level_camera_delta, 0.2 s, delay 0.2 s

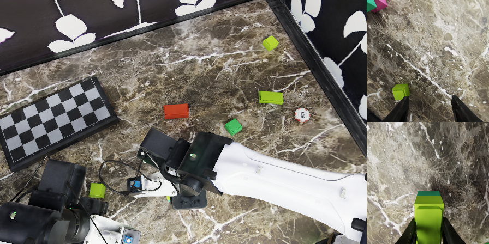R -1 684 127, -15 99 -1, -9 0 100, 31. L -171 669 52, 18 98 8, -21 11 -97, 56. Camera 763, 0 92 39, 100 0 0

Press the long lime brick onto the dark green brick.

R502499500500500499529 L500500500500500500499
